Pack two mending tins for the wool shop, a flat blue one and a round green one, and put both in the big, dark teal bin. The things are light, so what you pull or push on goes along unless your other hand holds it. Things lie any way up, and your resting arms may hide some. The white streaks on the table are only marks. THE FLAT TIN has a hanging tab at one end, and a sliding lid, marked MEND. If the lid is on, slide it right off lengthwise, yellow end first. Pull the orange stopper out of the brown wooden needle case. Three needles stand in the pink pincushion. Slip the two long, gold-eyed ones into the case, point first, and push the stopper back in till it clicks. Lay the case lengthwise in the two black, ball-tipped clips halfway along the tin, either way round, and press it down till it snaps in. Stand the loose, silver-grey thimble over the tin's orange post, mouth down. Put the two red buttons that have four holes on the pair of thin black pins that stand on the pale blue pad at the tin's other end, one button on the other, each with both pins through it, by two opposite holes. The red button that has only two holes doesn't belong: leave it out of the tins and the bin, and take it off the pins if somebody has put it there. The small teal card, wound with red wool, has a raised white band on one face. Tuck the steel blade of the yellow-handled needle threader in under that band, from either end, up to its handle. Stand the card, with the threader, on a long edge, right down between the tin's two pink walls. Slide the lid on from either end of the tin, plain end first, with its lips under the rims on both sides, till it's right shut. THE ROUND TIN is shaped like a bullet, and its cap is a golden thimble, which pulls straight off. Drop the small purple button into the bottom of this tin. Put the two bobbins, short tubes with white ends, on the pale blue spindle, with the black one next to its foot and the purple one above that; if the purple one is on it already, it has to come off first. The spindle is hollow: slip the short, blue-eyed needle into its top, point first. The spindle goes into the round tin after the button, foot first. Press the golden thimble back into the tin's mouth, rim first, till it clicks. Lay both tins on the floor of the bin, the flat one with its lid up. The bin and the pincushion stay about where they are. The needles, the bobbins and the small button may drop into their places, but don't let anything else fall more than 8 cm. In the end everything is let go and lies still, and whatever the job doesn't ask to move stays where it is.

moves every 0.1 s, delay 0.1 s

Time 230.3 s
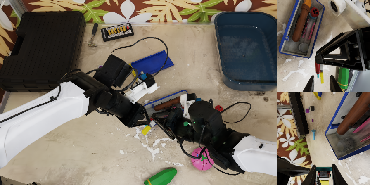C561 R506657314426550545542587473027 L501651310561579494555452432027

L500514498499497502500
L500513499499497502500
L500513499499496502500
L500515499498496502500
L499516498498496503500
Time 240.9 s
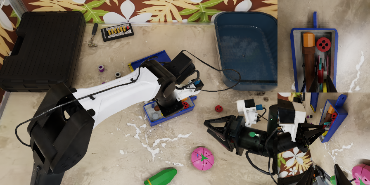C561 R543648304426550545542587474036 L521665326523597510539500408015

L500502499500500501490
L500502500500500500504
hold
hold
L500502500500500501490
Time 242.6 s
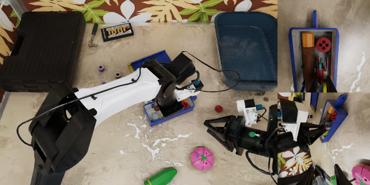C561 R543648304426550545542587474036 L521666326523597510539500408015

L502499498500500500504
L502499498
L502499498
L502499498
hold
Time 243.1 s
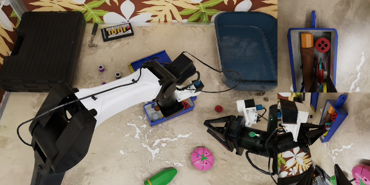C561 R543648304426550545542587474036 L522666326523597509538500408015

hold
hold
L500499500500499500490
L500499501500500500504
L500500501
L499500502
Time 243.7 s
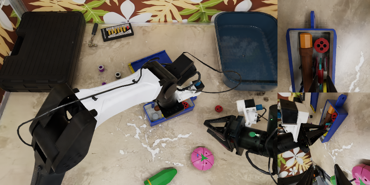C561 R543648304426550545542587474036 L522666326523597509538500408015

L497500504500500500490
L497501504
L497501504500500500504
L498502503
L498503502
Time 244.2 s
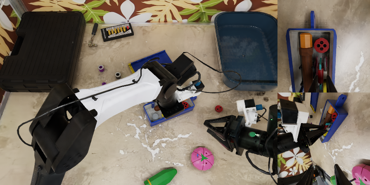C561 R543648304426550545542587474036 L522666326523597509538500408015

L498504503
L498504503
L498505503
L498506503
L498508503
L498511503
L498514502
L497517502
L496516501
L496513501
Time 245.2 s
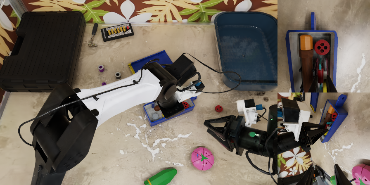C561 R543648304426550545542587474036 L523668326524597510538500408015

L496510501
L496509501
L496507501
L497505501
L497504501
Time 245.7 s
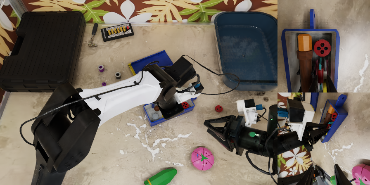C561 R543648304426550545542587474036 L522670326524597510539500408015

L497504500499500501490
L497504500
L497504500499500501504
L498504500
L498504499
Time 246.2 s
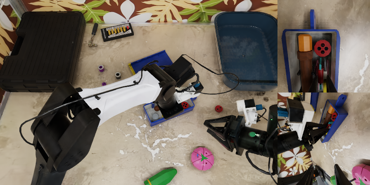C561 R543648304426550545542587474036 L522670326524597509538499408015

L498504499
L498504499
L498503499
L498504499
L498503499
L498503499
L498503499
L498503499
L498503499
L500497498
L501492496500500502500
L500486496501501503500
L501479497
L501474497502501503500
L501469498503501502500
L504470499503501500500
